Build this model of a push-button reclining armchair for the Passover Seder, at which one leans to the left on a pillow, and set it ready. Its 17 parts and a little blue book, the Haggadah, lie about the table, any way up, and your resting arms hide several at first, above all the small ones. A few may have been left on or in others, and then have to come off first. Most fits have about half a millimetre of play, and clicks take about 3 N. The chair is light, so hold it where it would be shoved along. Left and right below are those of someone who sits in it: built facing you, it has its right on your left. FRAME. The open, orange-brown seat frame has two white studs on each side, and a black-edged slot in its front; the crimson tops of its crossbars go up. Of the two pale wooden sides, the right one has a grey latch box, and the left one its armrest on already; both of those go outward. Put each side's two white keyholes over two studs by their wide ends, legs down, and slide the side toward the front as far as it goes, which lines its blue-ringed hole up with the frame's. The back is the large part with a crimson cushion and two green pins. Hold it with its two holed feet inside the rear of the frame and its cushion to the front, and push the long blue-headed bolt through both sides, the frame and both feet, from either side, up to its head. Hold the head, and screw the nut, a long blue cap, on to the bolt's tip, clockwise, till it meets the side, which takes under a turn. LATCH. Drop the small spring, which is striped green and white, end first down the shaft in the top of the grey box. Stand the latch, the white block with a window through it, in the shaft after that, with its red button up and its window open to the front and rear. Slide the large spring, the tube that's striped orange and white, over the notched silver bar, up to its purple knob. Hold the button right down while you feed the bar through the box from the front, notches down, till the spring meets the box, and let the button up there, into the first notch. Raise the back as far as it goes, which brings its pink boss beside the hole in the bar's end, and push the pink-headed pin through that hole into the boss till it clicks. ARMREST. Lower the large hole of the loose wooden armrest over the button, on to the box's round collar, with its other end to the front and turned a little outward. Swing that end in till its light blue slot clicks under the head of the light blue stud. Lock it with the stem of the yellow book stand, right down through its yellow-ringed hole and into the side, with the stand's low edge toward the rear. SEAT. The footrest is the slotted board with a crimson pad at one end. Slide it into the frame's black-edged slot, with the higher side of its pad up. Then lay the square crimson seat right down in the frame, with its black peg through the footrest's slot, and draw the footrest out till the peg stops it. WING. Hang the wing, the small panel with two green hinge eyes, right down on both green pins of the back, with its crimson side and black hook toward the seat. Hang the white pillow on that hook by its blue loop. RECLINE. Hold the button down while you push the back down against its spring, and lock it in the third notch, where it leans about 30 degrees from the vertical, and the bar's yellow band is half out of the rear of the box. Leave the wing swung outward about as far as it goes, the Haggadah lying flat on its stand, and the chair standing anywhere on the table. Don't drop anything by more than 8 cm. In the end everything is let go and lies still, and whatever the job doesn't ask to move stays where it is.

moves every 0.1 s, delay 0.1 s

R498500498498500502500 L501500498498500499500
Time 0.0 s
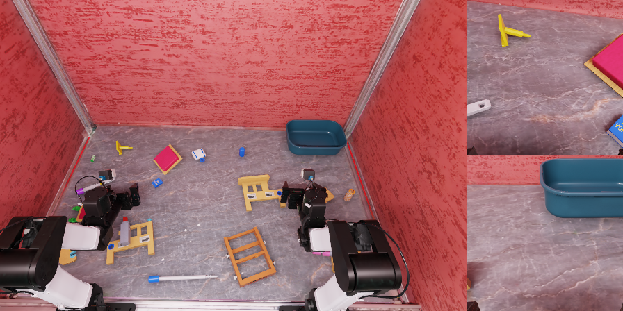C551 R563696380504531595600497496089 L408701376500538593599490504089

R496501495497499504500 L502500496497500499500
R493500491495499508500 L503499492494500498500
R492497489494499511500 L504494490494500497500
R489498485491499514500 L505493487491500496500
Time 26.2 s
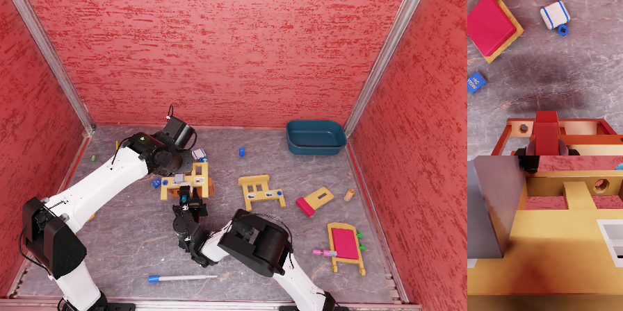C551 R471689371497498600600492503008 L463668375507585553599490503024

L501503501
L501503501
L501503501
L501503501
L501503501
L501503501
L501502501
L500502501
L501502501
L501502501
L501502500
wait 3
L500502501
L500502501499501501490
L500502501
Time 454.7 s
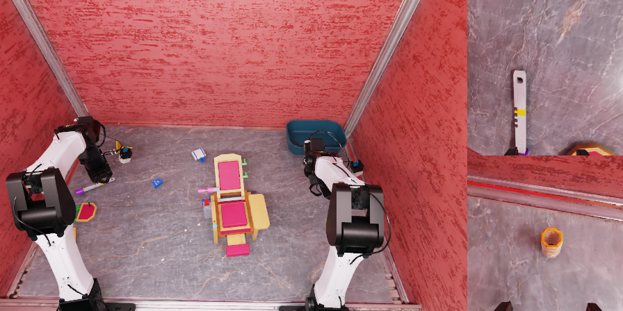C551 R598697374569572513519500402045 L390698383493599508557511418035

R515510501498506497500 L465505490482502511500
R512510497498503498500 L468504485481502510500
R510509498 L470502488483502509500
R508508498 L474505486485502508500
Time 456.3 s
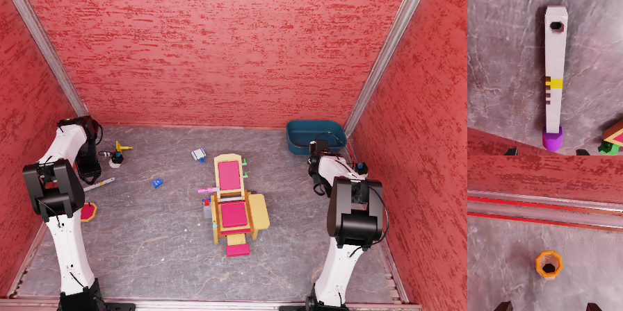C551 R604702375571570508511499401045 L374704385475596486553502415035

L493501492496500501500
L494501492496500501500
L496501493496500501500
L499501495
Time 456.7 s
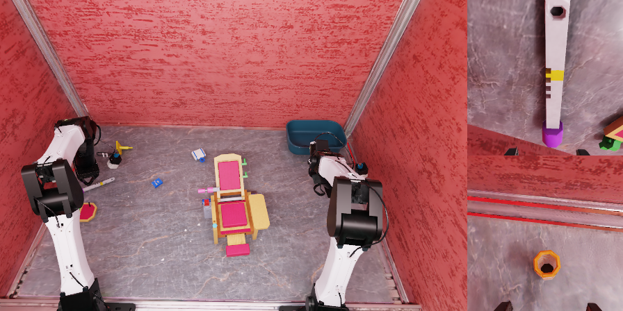C551 R604702375571570507511499401045 L372704384474595484553501415035

L500500498
hold
hold
hold
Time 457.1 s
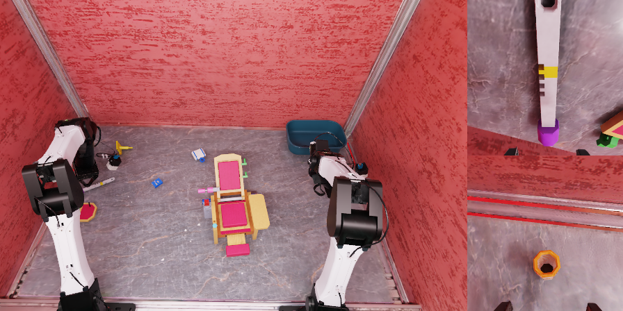C551 R604702375571570507511499401045 L372705383474595482553499415035

hold
hold
R506506501500495500500 L499509500
R512511502500491500500 L499516499501500499500
R512509504501491500500 L498518498
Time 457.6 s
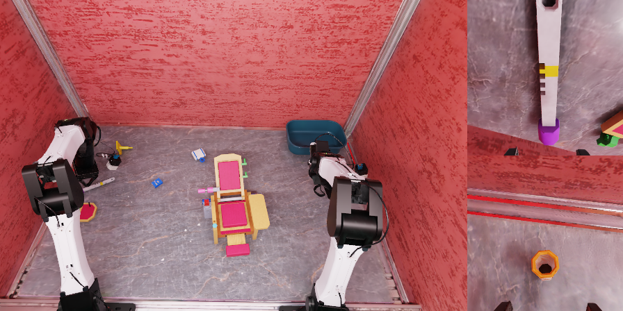C551 R605704374571570507513496401045 L372705383473595482553499415035

R510501512505493501500 L497518498
R506495519508494501500 L495514501
R504496518508495502500 L496513501
R504499514507497502500 L497512500
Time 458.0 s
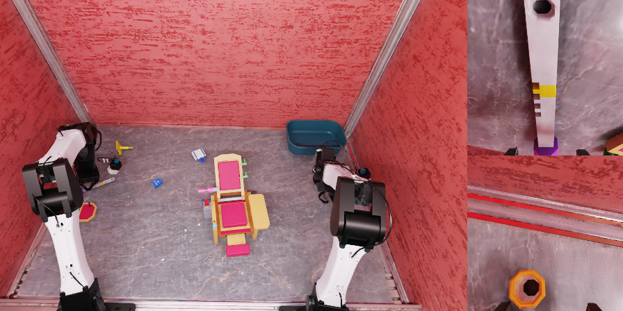C551 R609708372571570507517493402045 L371710382474595481553498415035

R503499512506498502500 L498511500
R502500512506498502500 L498510500
R502503511505498502500 L497510500
R503505510504498503500 L497511499
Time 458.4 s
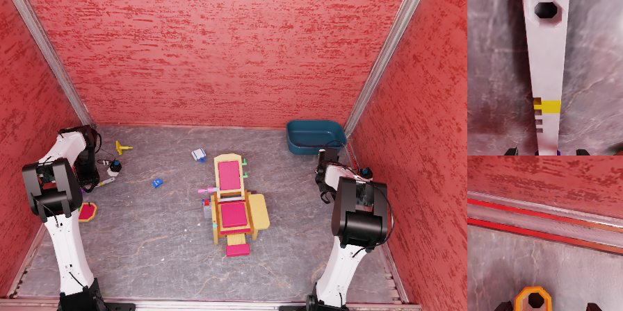C551 R611708374572569510519495402045 L370713382474595482552498415035

R502505509503498503500 L498509499
R499505509503498503500 L499507499
R497505509503498503500 L500505500
R496505508503498503500 L501504499
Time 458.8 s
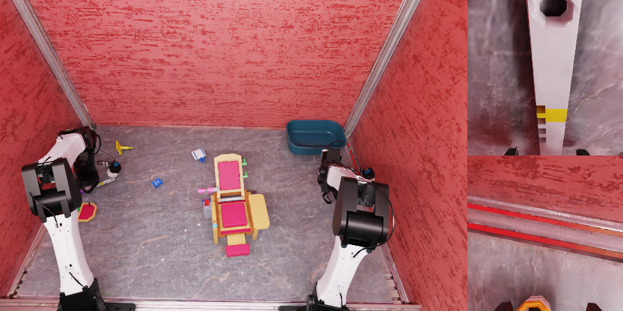C551 R613708374572569511519496402045 L369714382474595482553499415035

R496505508503498503500 L501504498
R496505507502498503500 L501505498
R497504506 L501503499
R498502504
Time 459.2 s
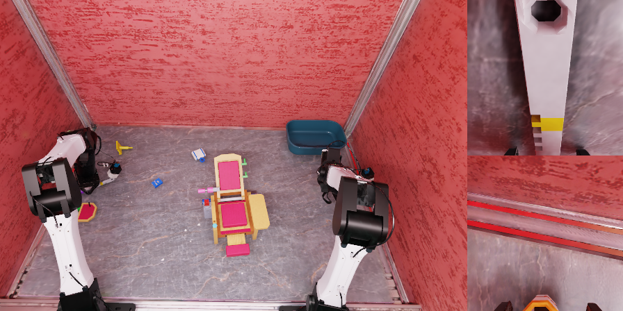C551 R613709375571569513520498402045 L369715381474595482552498415035

R499500503
R499499502
R500498501
hold
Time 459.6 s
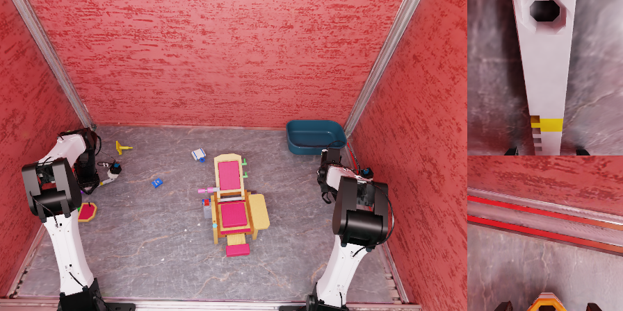C551 R612710376569571514521499402045 L369715381474595482552498415035

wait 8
R500498501500501499466 L500500500500500500471
R500498501501501499466 L500500500500500500471
R501499500500501499482 L499500501501500501486
R502499499500501499492
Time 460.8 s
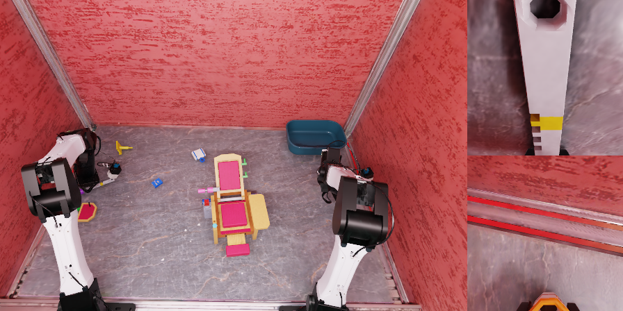C551 R612710376569571514521499402020 L369715381474595482553498415011

R501499499500501499492
R501499500500501499492
hold
hold
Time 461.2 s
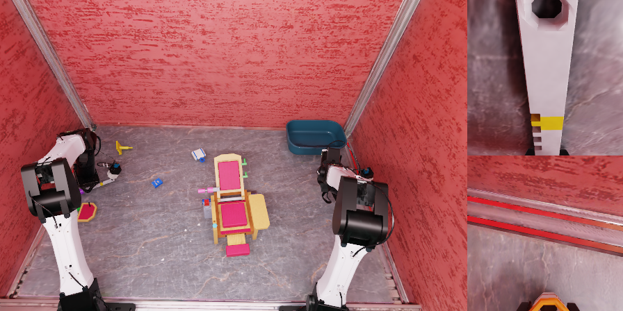C551 R612710376570571514521499402020 L369715381474595482553498415011

hold
hold
hold
hold
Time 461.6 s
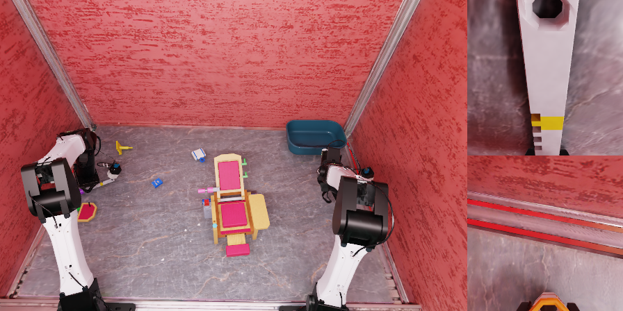C551 R612709376570570513520499402020 L369715381474595482553498415011

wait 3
R500493500 L500493501
R500485500 L500485501
R493476499501496501490 L508476500501503498490
R487469497502493501490 L517466498501505496490
R478467492504488502490 L530462494502509493490
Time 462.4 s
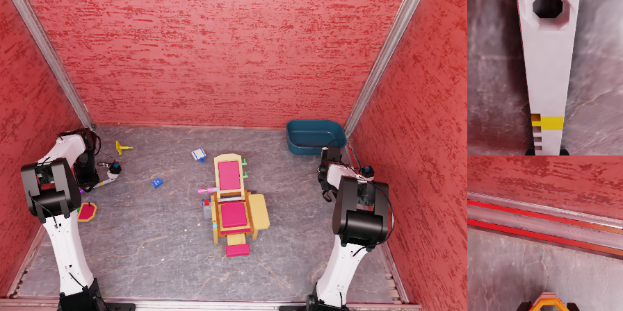C551 R612708376570570512520497402020 L369715381474595483553499415011

R469469489505484503490 L540459489502512491490
R469479489504484504490 L543464486501513490490
R468484493504482505490 L546471486501514489490
R468485494505481505490 L546476484500515488490
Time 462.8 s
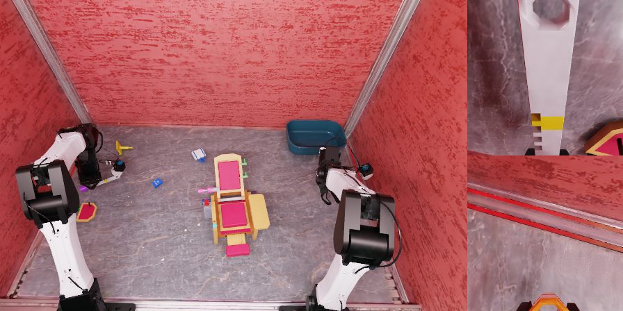C551 R605699372568570522531500405020 L378707379479597489544499410011

R465484493506480505490 L548476482500515487490
R463480494507479505490 L550473485501516487490
R463479496508479505490 L551472486502516486490
R463481496507479504490 L551473485501516486490
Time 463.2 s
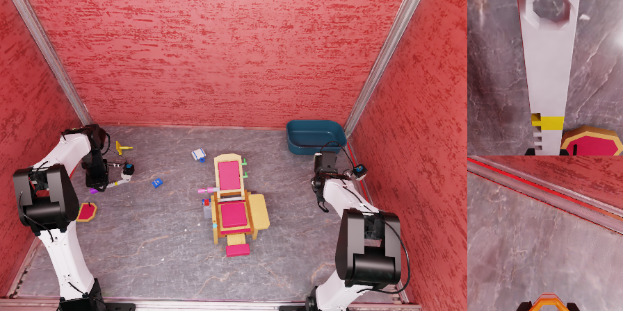C551 R597695369561571535546504411020 L390703375488599492531496405011

R464483494507478504490 L551474482500516486490
R463484493507478504490 L551475479500516486490
R464485492507478504490 L550475477499516486490
R463484493507478504490 L550474476499516486490
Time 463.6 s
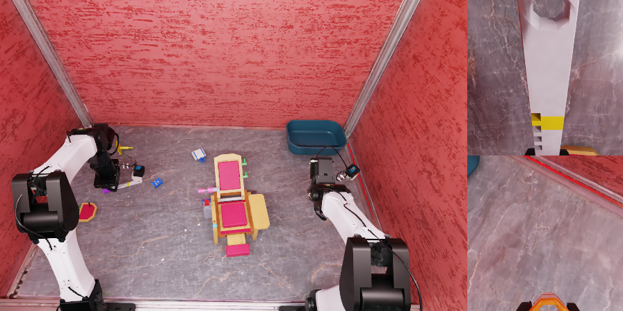C551 R588691367554570547559508420020 L402699372497600495518496402011

R463484494507478503490 L550474477499516486490
R464485493507478503490 L550476475498516486490
R463485492507478503490 L550476474498516485490
R463485491508478503490 L550475473498516485490
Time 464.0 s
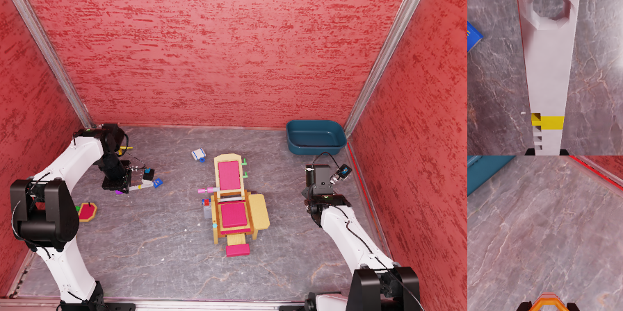C551 R578686363542568560574513434020 L417694368509600496501496400011

R463485492508478503490 L549475473498515486490
R463485491508478503490 L549474472498516486490
R463485492508478502490 L549474471497516485490
R464485491508478502490 L547474470497515485490
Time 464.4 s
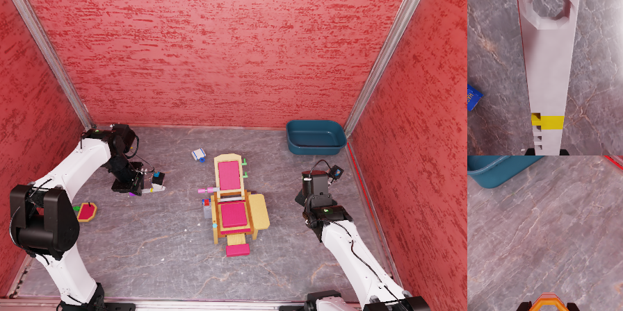C551 R570682361532565569583517446020 L429690364518598496487498401011

R463485491508477502490 L547474470497515485490
R463485490509477502490 L547473469497516485490
R463485490508478502490 L545474470496515486490
R460484488510476502490 L545473470496515486490
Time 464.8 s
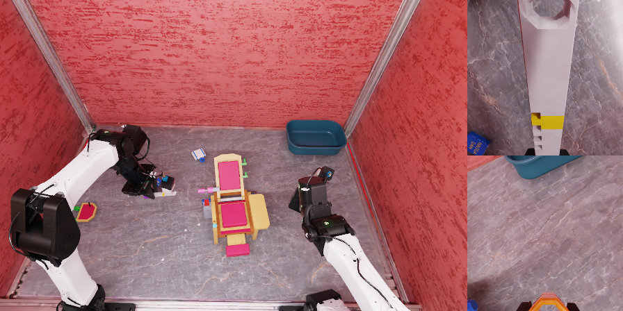C551 R560678357516561578592519465020 L443685358530595491471501404011

R457481487511475502490 L546471471497515485490
R465485489509479502490 L536472477498512487490
R463482489510478502490 L533471479499511488490
R460481488511476502490 L531471480499510488490
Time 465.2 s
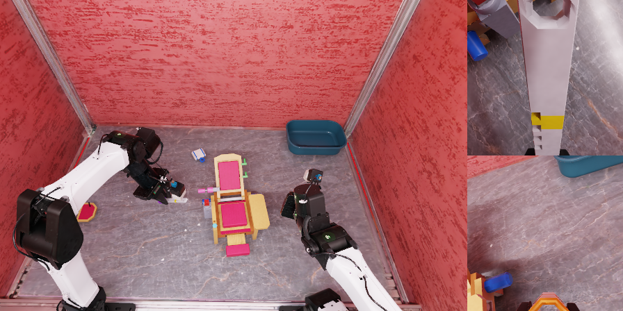C551 R550674354501555583597521485020 L455683352537591485458502409011

R465484489510479502490 L524473483498508490490
R463481488511478503490 L522475483498507491490
R460480487513477503490 L520476484498506492490
R466483489511480503490 L515480484498505494490
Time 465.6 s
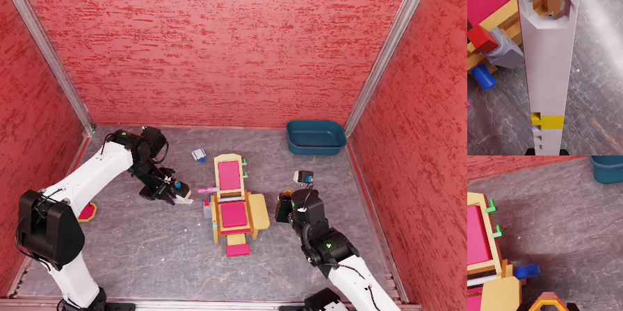C551 R543671352489551585598520500020 L460680350542589483453505412011

R464480487512479503490 L512481485498504495490
R461476486514477503490 L507482488498503496490
R466480487512480503490 L506483489498502496490
R464478486514479504490 L505483489498502496490
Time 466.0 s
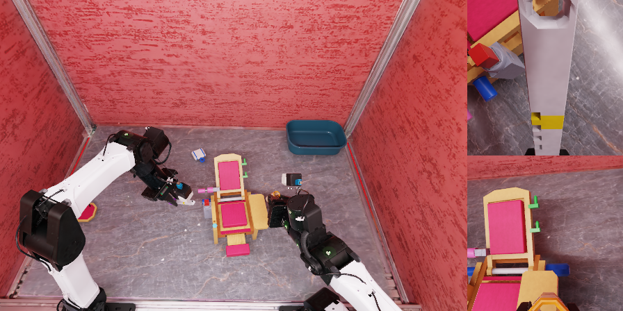C551 R532667348472544585596519521020 L462679349543588481451506413011

R461476484515477504490 L505483489498502496490
R467479486513480504490 L505485490498502497490
R464475484515479504490 L503489491498502498490
R461473482516477505490 L502494493
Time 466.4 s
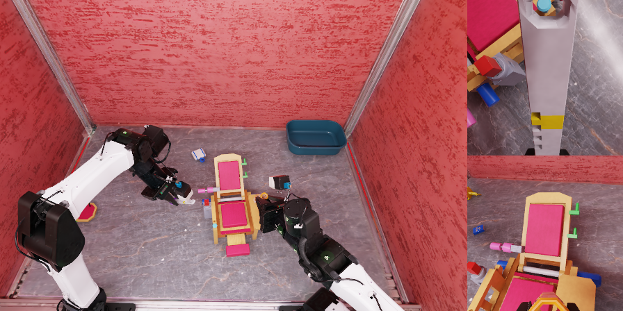C551 R523663345459538583591517538020 L464676347546587480450506414011

R467476484514481505490 L500499496
R466474483515480505490
R462473481517478505490
R467477482514480505490
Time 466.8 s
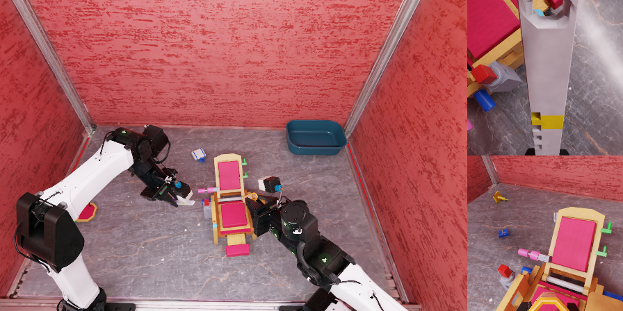C551 R514658342446529579584513553020 L464675346546586478449505414011

R466475480516479506490
R463474477517478506490
R469477479515481506490
R467474478516479507490
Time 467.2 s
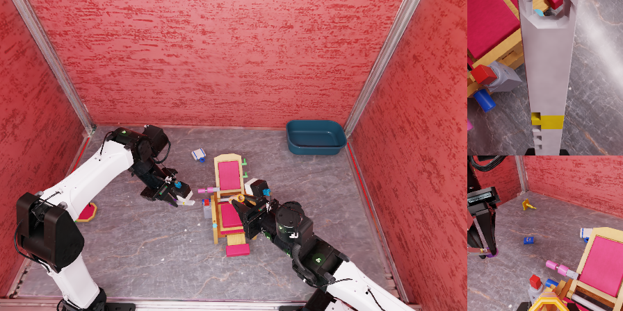C551 R505655339434522572574507567020 L464675346546586478449505414011

R468471477518479508490
R472474479516481507490
R472475477516482507490
R475474479516483508490
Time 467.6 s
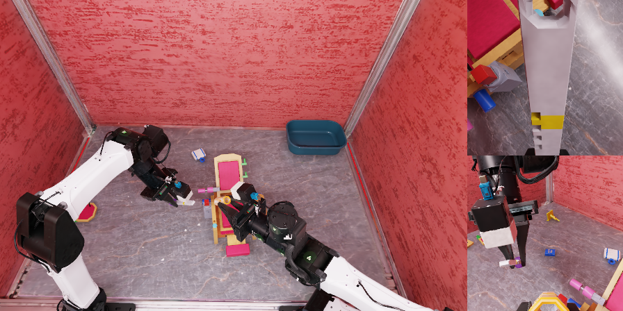C551 R497652336425515564565502576020 L464675346546586478449505414011

R477476479514484507490
R480481483513486507490
R482483486511488507490
R483486488510489507490
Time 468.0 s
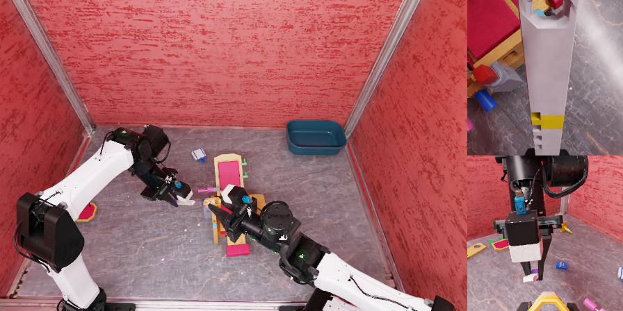C551 R490650334418509557557496582020 L464675346546586478449505414011

R486488488509490506490
R490488488508492506490
R492490489507493506490
R492493491507493505490
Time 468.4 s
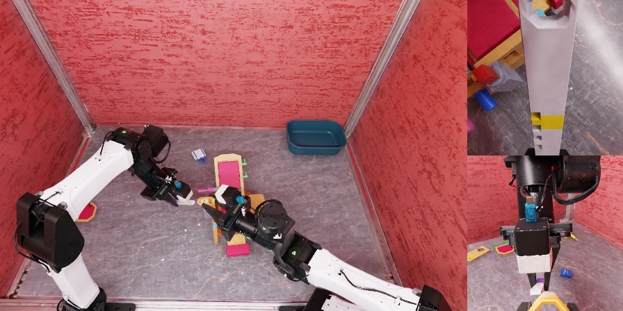C551 R486650334416506554554494584020 L464675346546586478449506414011

R492496492506494505490
R494494491506494505490
R496491490505494505490
R498488489506494505490
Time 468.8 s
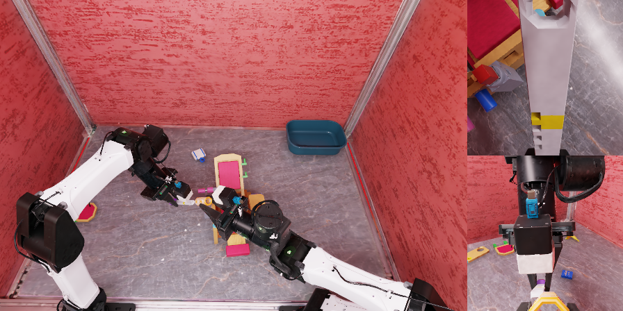C551 R485651335416506554554494584020 L464675346546586478449506414011

R498488489505494505490
R498489489505494504490
R498490489505494504490
R499491490504495504490
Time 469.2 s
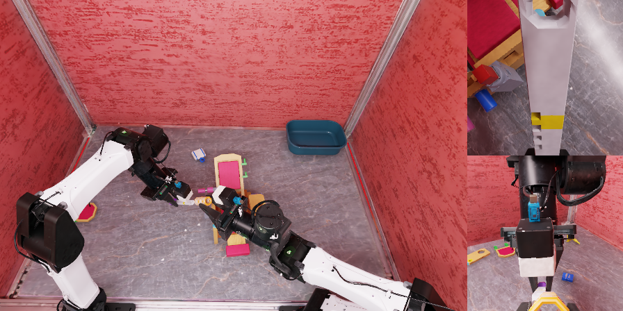C551 R484651335415504553553493585020 L464675346546586478449506414011

R499492492503496503490
R500492495503498503490
R500494497
R501498499
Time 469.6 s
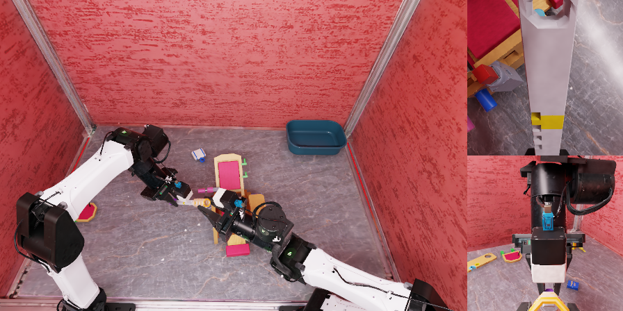C551 R484649333413500550550492586020 L464675346546586479449506414011

hold
R501502502
R500502502
R500502502
R500502502
R500502502
R500502501
R500502501
R500502501
R499504502
R498505503499500498490
R496507504
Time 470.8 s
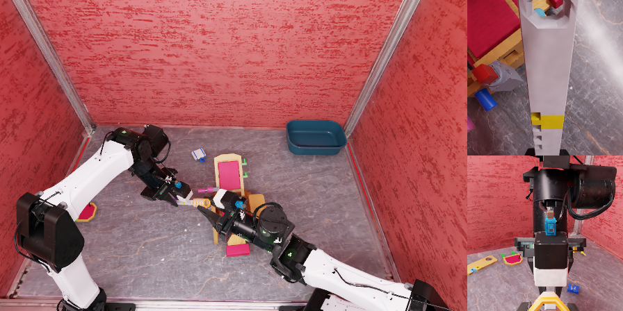C551 R484648332413499549549491587020 L464675346546586479449506414011

R496507504
R495506504499501499490
R496503504
R497500503
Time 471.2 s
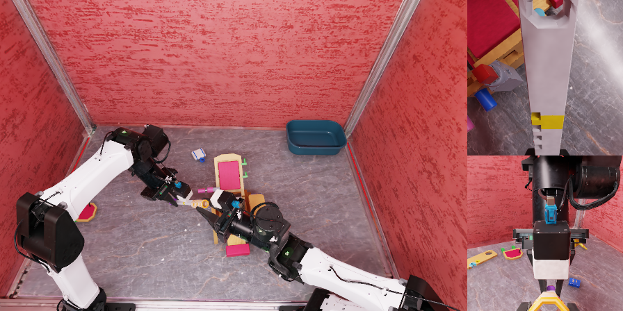C551 R483651333413502549549492587020 L464675346546586479449506414011

R498498503
R499497502
R499497502
R499498501
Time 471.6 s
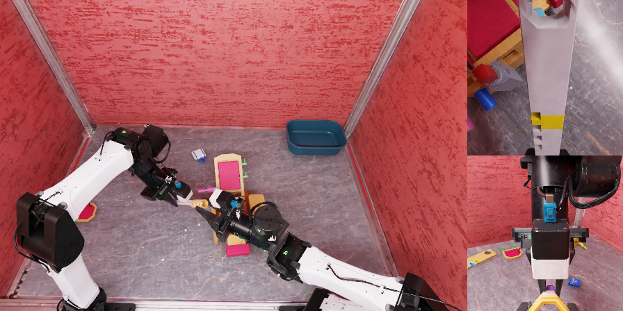C551 R482652333413502550549492587020 L464675346546586479449506414011

R499498501
R500498501
hold
hold
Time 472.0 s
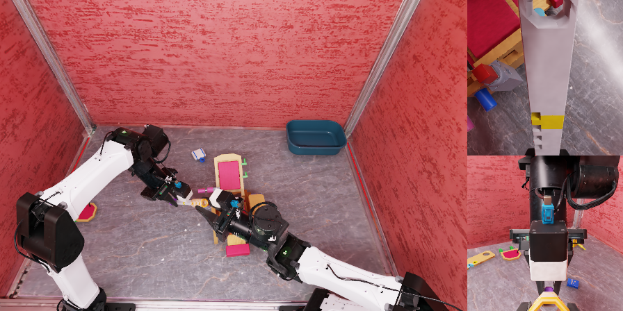C551 R482651334413501550550492586020 L464675346546586479449506414011

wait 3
R498501500
R497502501
R497504502
R497504502
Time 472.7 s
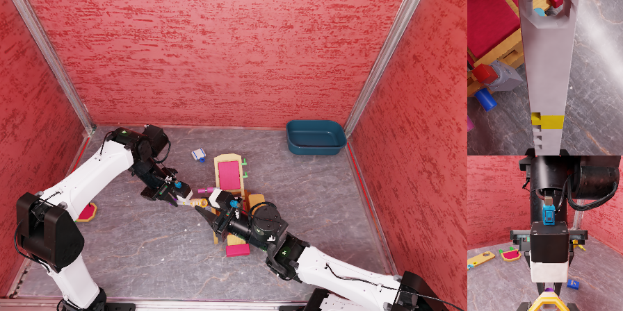C551 R482652334413501550550492586020 L464675346546586479449506414011

R497503502
R497503502
R497504502
R497504502
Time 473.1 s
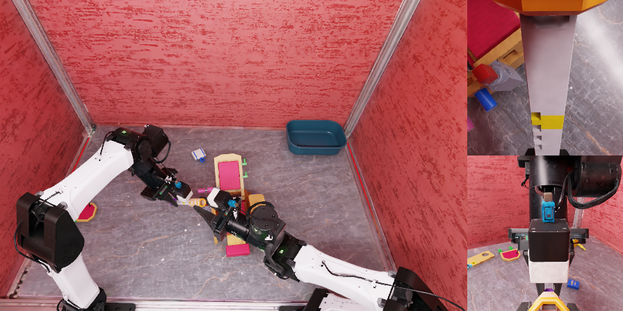C551 R481653335414501550550492586020 L464675346546586479449506414011

R498503501
R499502501
hold
hold
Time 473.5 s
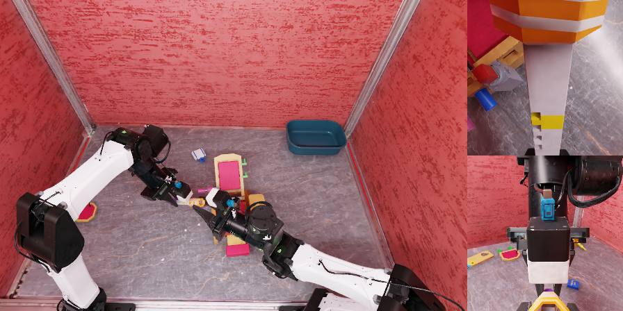C551 R480653335414501550550492586020 L464675346546586479449506414011

R497505501
R494508503
R492510505
R492510505
R492509505
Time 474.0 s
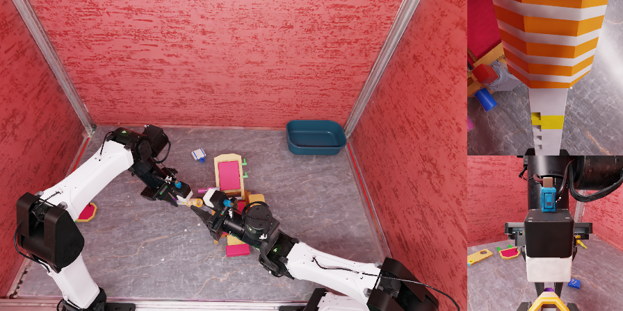C551 R478656337414502550550492586020 L464675346546586479449506414011

R492508504
R492508504
R492508504
R492508505
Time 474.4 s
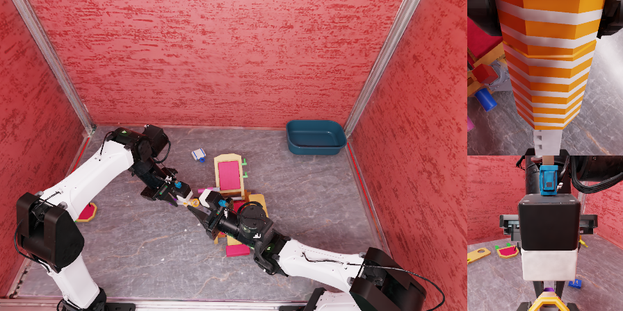C551 R475659338414502550550491586020 L464675346546586479449505414011

R491508505
R491508504
R492507504
R493506504
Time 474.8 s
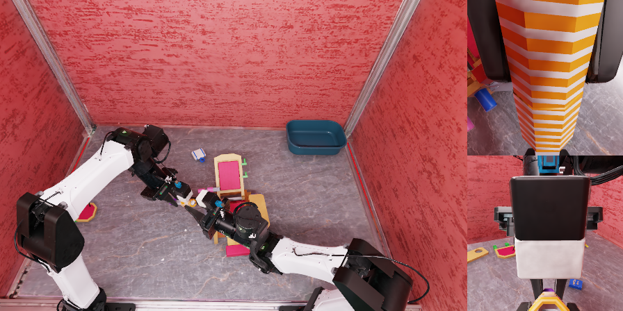C551 R473662340414501550550491586020 L464675346546586479449505414011

R493505504
R492505504
R492506504
R493504503
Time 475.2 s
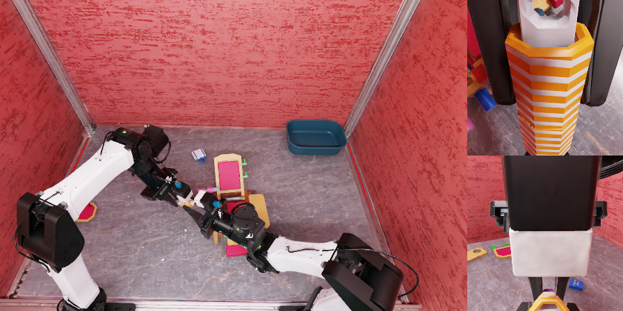C551 R472664341414500550550491586020 L464675346546586478449505414011

R495502502
R496501501
R497501501
R497500501
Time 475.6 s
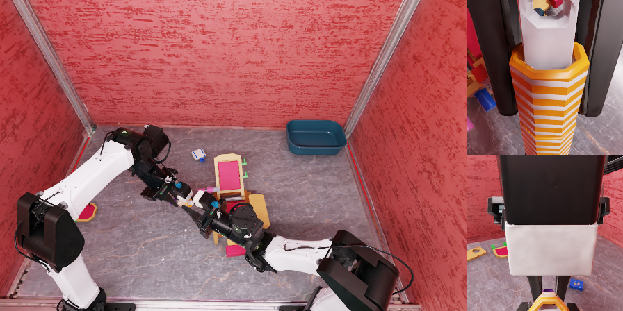C551 R471665341414500550550491586020 L464675346546586478449505414011

R497500501
R498500500
hold
hold
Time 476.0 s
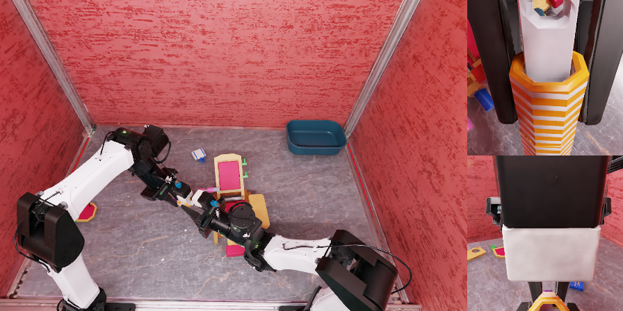C551 R470665342414501550550491586020 L464675346546586478449505414011

hold
hold
R500500500500499499518
R500499500500499499518
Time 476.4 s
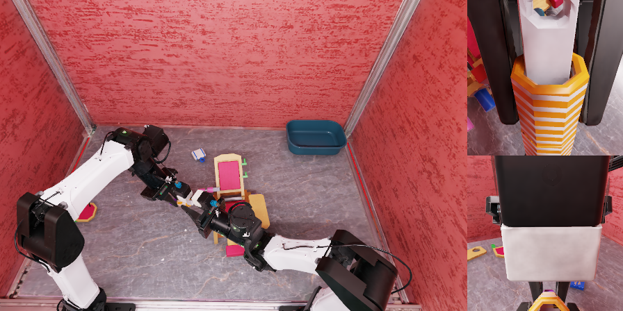C551 R470666342414501550550492586021 L464675346546586478449505414011

R500499500501500500513
hold
hold
hold
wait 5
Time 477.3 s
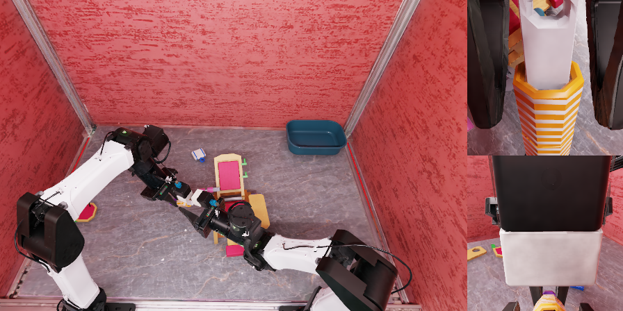C551 R470665342414501550550491586036 L464675346546586478449505414011

hold
R501502500
R501502500
R501503500
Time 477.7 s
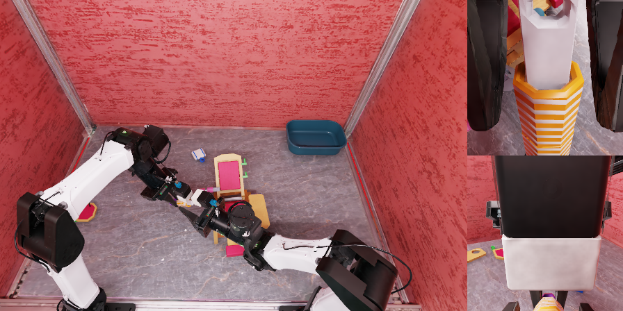C551 R470665342414500550550491586036 L464675346546586478449505414011

R501503500
R501502500
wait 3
R507500497499502500500 L493497506499496499490
R514500494499504501500 L486495511497492498490
